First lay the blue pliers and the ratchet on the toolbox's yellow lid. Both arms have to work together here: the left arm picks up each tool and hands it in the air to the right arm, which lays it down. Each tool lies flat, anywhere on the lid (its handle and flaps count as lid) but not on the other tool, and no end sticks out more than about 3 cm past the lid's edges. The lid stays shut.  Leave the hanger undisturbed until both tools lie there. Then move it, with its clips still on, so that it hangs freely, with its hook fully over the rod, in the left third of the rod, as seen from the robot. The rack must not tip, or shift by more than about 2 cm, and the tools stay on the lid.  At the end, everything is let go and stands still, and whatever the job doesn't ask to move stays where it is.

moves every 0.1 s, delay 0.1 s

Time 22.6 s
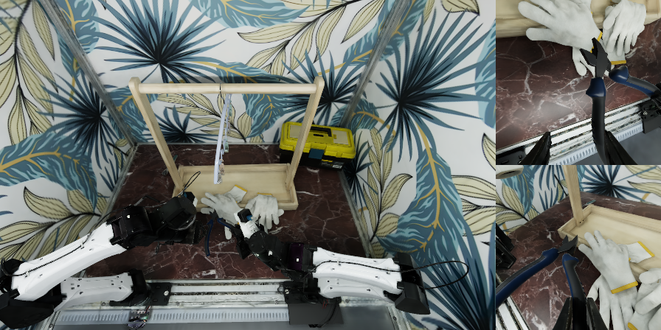C551 R491667317436544563574513566013 L462668313533589530594471484051

R504502499502501498490 L494485493503501505500
R509503499505502496490 L491483494506501507500
R522504499509505493490 L483487501508501510500
R532505497513507490490 L477493507509500512500
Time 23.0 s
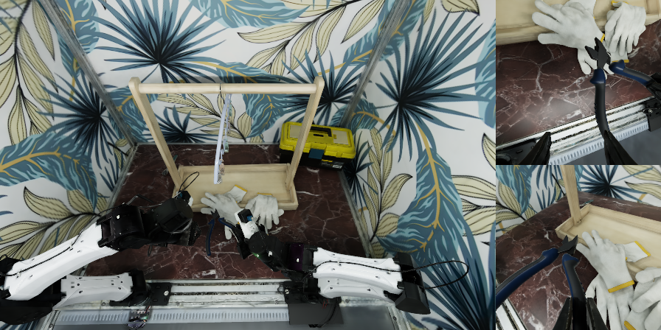C551 R492667316438543565575509565013 L459662311526590536596479481051

R543507502511509490490 L474499510509500512500
R549508509508510491490 L476500511508501511500
R552508514505510492490 L477499512508502509500
R539510511503508493490 L485501509506502506500
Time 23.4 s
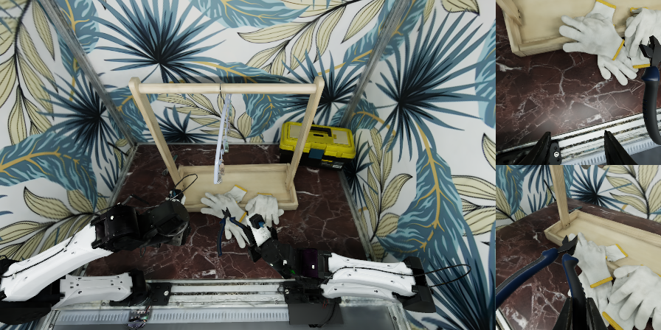C551 R505665317444538574580502560013 L450662314514589544598494482051

R536512509501506492490 L484505510504503505500
R536513509500505492490 L483509512503503504500
R542513510499505493490 L479511515504503504500
R531513506498503494490 L489507511503505502500
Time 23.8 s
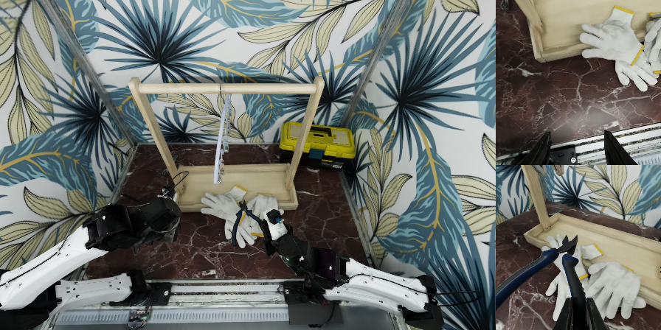C551 R518664322453537580586499551013 L441663318506588548599502484051

R527512503498500494490 L492507513503506500500
R526514503496499494490 L493509517503506498500
R534510506497500496490 L489512519502505497500
R523508502498498497490 L498508514501507496500
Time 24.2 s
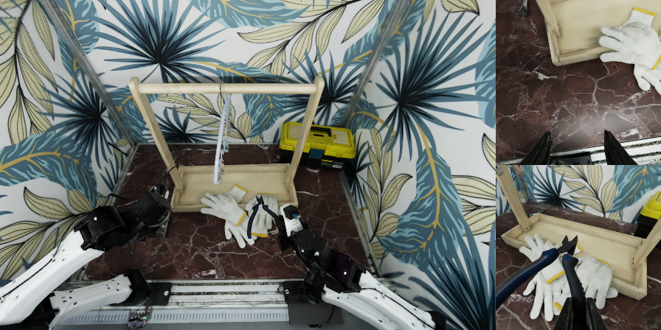C551 R532664326463537585591498540013 L432666322501586550599507487051

R517506499498494497490 L501507515501509495500
R513505499497491498490 L500509518502509494500
R524501503498494500490 L495512521502508494500
R511497499500490501490 L502508517503509494500
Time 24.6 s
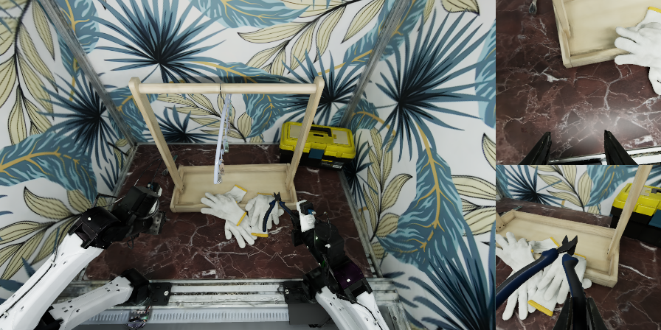C551 R547666331477542588596496527013 L425669326499587550599507488051

R501493498502484502490 L504506519503511493500
R498492500502482502490 L501506521504511493500
R513493505501488502490 L494508524504509493500
R504493503502487502490 L501505520505510494500
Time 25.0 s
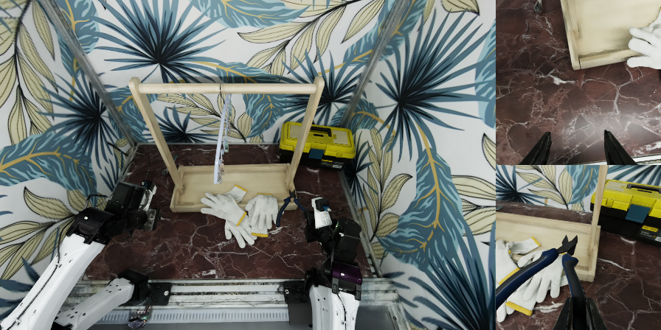C551 R559665333482543589598496521013 L418672330500587549599506488051

R503492504503486502490 L503505522506511494500
R506491504504487503490 L500506525506510494500
R520491507504493503490 L494508528506509494500
R512493506503493503490 L499505525506509494500
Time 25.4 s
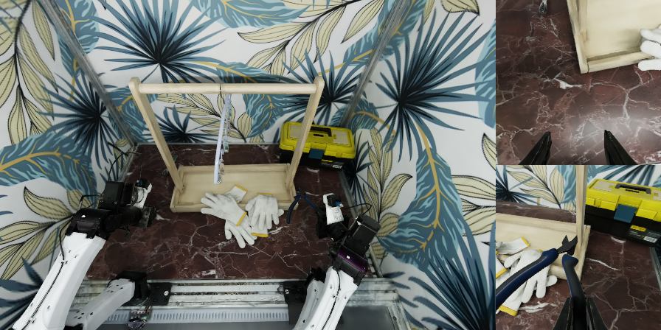C551 R567664335482543588598496522012 L413674333501587550599506488051

R510493507504492503490 L501505527507510494500
R513489509505493502490 L499505529507509494500
R525488511505497503490 L494508532507508495500
R517491509505496503490 L498505528507508495500
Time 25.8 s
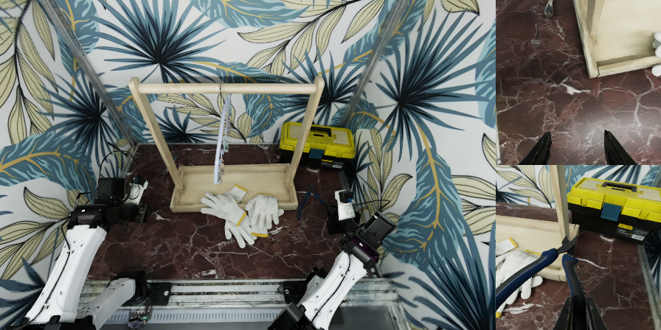C551 R576663338484544588598496520012 L408677338503587550599505486051

R515491512505497503490 L499505529508509495500
R517489516505498503490 L498505532508508495500
R524486521506500503490 L494508536508507495500
R518487517506500503490 L498505530508507495500
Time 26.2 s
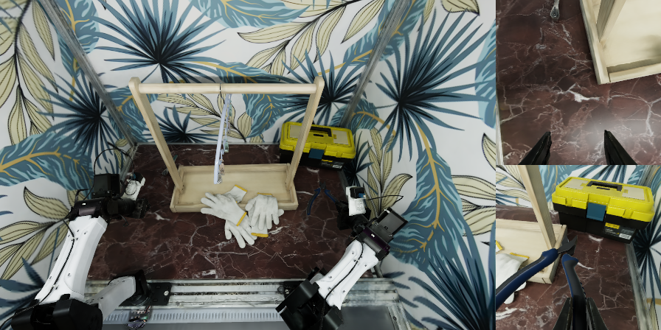C551 R587662344487543589598495517012 L403681345504587550599504485051

R518490521504502504490 L499504532509507495500
R518490525503504505490 L499504534509507495500
R523488532503506505490 L497507539509507495500
R517490526503504504490 L499503533509506496500
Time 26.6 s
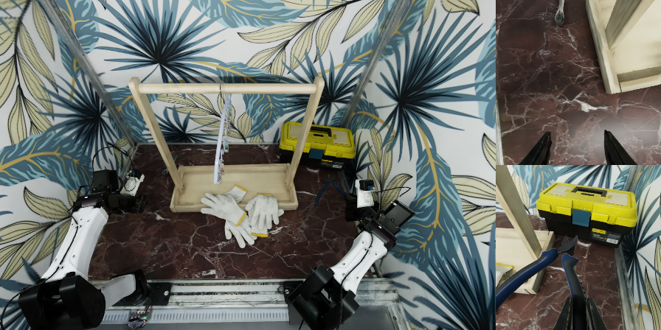C551 R594661350491543590599496511012 L400685350505587550599503484051

R513491529503505504490 L500500535511506496500
R509490534503506504490 L500498538511506496500
R509489543503507505490 L498501543511506496500
R508491533503506504490 L500498537510505496500
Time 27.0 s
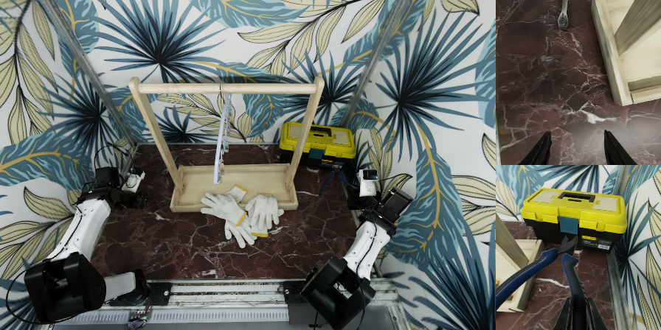C551 R597661360496542590600498506012 L397689357506586550599502483051

R507490533503508504490 L501494539512505496500
R503490537503508504490 L502493542512505496500
R499488546503508504490 L501497547512505496500
R500490535503506503490 L503496539511505496500
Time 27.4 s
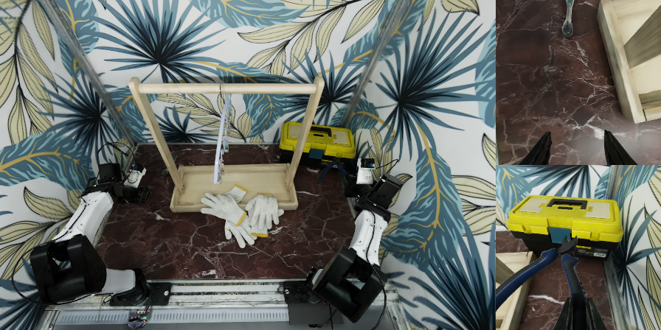C551 R598659372501543590600499499012 L395692364506585552599503483051

R499490533503507503490 L505496539511505496500
R497490536503508503490 L506495542511505496500
R494489544503508503490 L506497548511505496500
R493491535504506503490 L507497539510505496500
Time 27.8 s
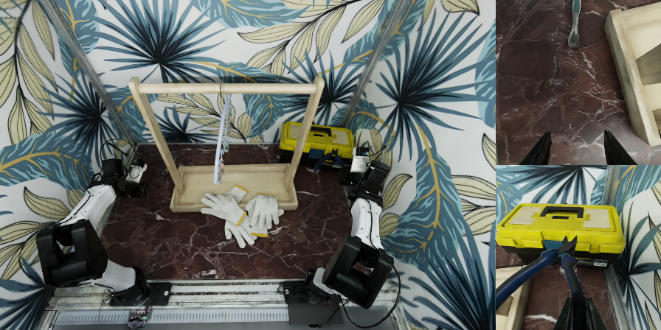C551 R596659384506543590600500493012 L393694373506584553598504483051

R496491533504507503490 L510497538510504495500
R496490536504508503490 L511497540510504495500
R495487545504508503490 L511499546510504495500
R493489536504506502490 L510499539509504496500
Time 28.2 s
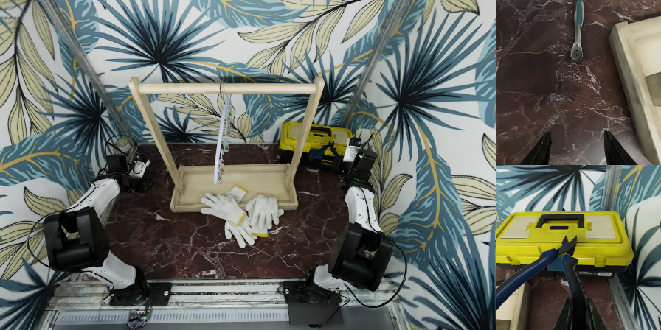C551 R594658395512543589599501486012 L394697381507583555598503482051

R493490534504506502490 L510499538509503496495
R494490535504508503490 L511498540510503496495
R492489544504508503490 L511499545510503496500
R492492534503506503490 L510499537509503496500
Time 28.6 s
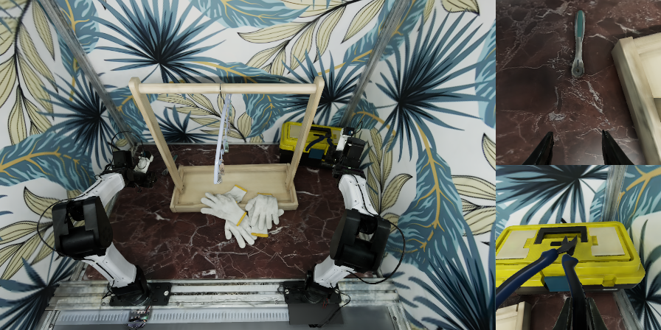C551 R591656408517542589598502480012 L395700390508582557598503482046

R493495533502506503490 L510500537509503496500
R494496534502507504490 L510500539509503496500
R493496542502508504490 L511502545509503496500
R491499532501506504490 L511501537508503496500
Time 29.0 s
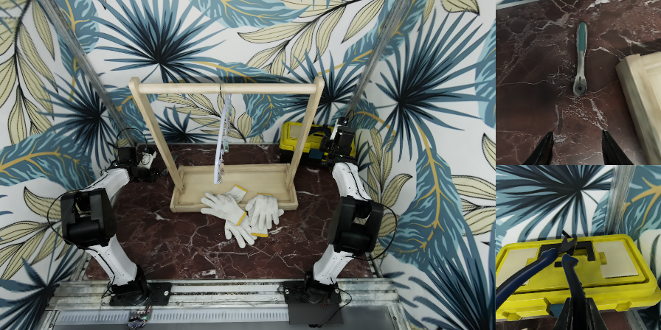C551 R589654420522540589597504474012 L395702398508581558598503482046

R493507526500505503490 L511501537508503496500
R497512521500504503490 L511501537508503496500
R500513523500504503490 L511502540508503496500
R498512520500503503490 L512503534507503496500
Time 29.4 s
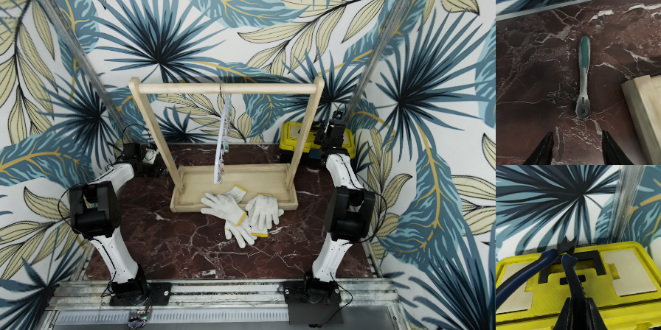C551 R588656426525541587596504471012 L396704405508580560598504482046

R497509515 L511502529507503496500
R496506511 L510500527507503496500
R497504509 L510499526507503496500
R497504509503500502490 L510499524507503496500
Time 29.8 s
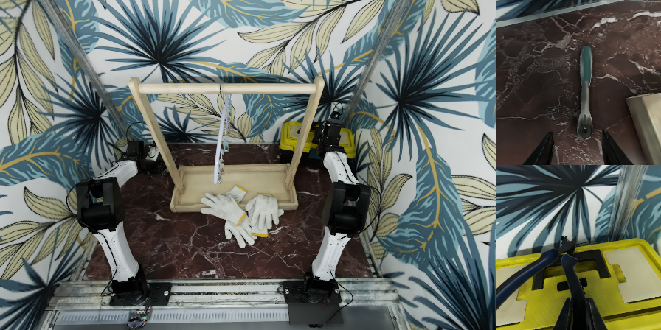C551 R588660429527543586595504469012 L396706411508579560598504482046

R497504509503499502490 L511500522507504496500
R496502509503499501490 L511500520506504496500
R496501509504499501490 L511500520506504496500
R497501510504499501490 L511500521506504496500
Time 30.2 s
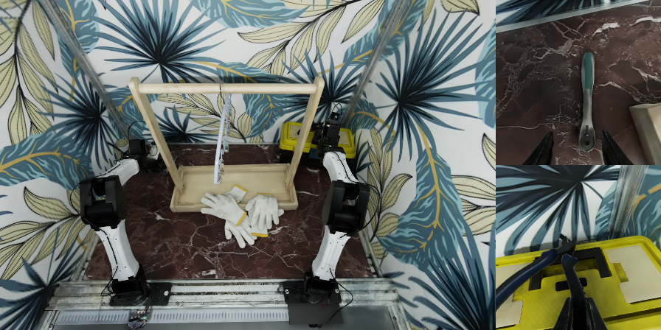C551 R589662430527544586595504469012 L396706414508579561598504482046

R497500509504499501490 L511500518506504496500
R497499508504499501490 L511500515506503495500
R496498508504499501490 L510500513505503495500
R496496507504499501490 L510499513505503496500
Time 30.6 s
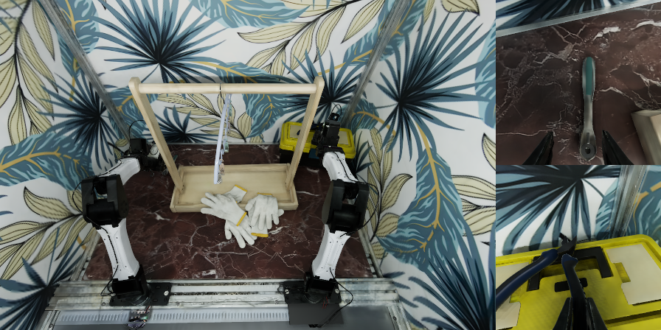C551 R589663430527544586595504469012 L396706415508579561598504482046

R496497507504499501490 L510499512505504496500
R496497507504499501490 L510499512505504496500
R496497506503499501490 L510499510505504496500
R496498504 L508497509505503497500
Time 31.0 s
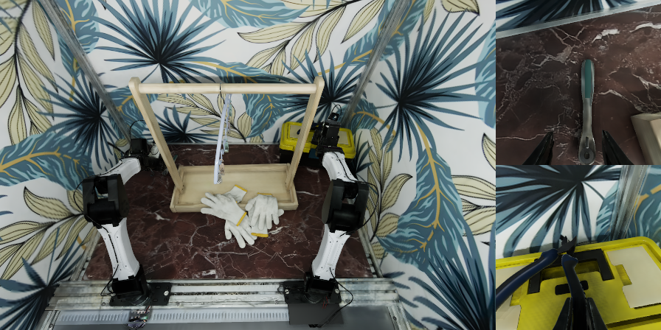C551 R588663431526542587595505469012 L398707416510578562598502481046

R497497503 L505496506504502498500
R499496501 L502497503
R500497501
hold
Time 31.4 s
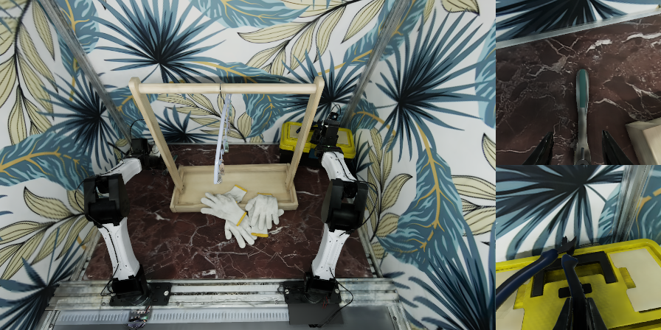C551 R588662432526541587595506469012 L399706418513575565598501479046

L499502498
L499502498
L499502498
L499502498
L499502498
L499502498
L499502498
L499502498
L499502498
L499502498
L499502498
L499502498
L500501499
L500501499
R500503499 L500503499
R500504499 L500505499
R500508498500500501490 L500511500
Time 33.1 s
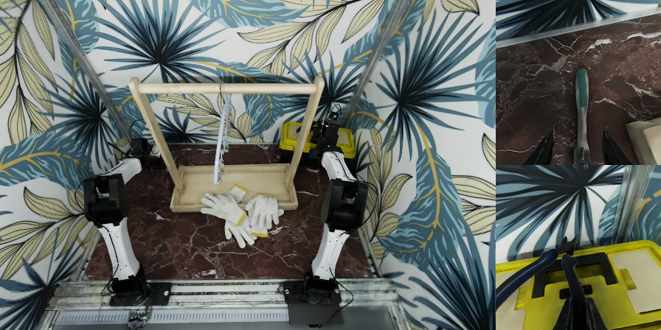C551 R588662432526541588595506469012 L399707417513576564598501479046

R500512498 L501514502
R500516497500500502490 L501517504
R500519497 L501519504
R500515497 L501513504
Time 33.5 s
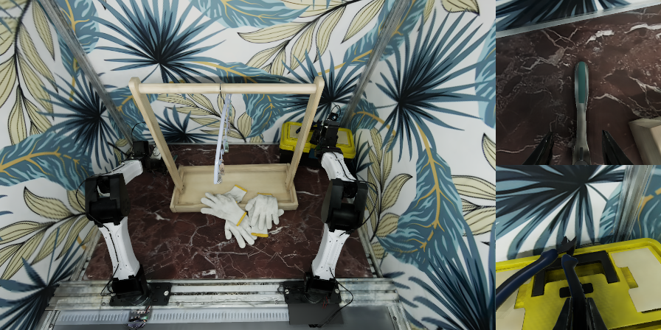C551 R587664432525541587595507470012 L399712417513577563598501479046

R500512498501500502490 L501510505
R500511498 L501506507
R500512498501501502490 L502507507
R501512497 L502508505
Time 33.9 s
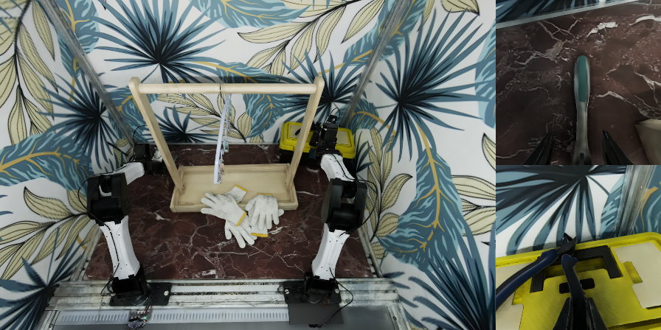C551 R587666432524542588595508470012 L399715417513576564598501479046

R501511497 L502509504
R501512497500501502490 L503509504
R501511497 L503507504
R501511497 L503507504
